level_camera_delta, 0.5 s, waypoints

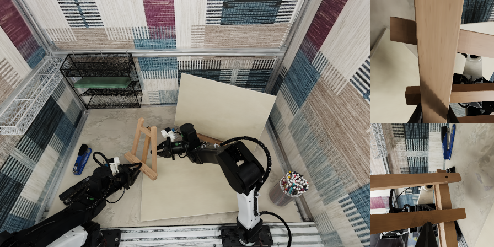R -148 722 424, -98 15 -10, 16 99 -1, 0. L -212 758 368, 58 35 73, 21 -94 28, 23. Camera 879, -1 78 63, 100 1 0

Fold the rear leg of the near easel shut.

R557515529491547493526 L449513536461478514477
